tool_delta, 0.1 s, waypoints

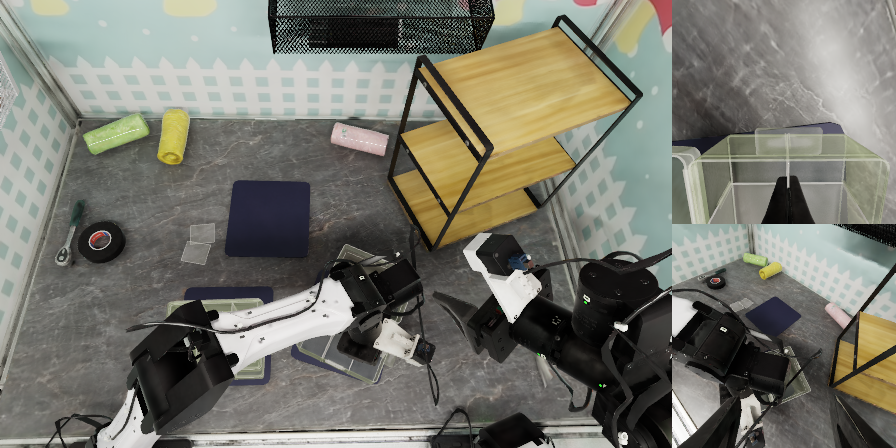R 176 512 198, -57 51 65, 71 -10 70, 64. L 100 817 190, 22 97 -10, -41 0 -91, 1. Camera 863, 4 88 47, 100 -4 0

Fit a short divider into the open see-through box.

R500500500499499501501 L500500500500500499499
